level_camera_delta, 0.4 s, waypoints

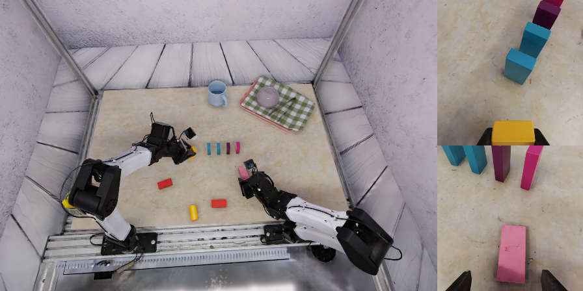R 118 912 346, -32 64 70, 90 -1 43, 59. L -114 889 455, 67 68 30, 48 -8 -88, 28. Camera 955, 0 88 48, 100 0 0

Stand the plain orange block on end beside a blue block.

R501484511507508505501 L515490521522541458489
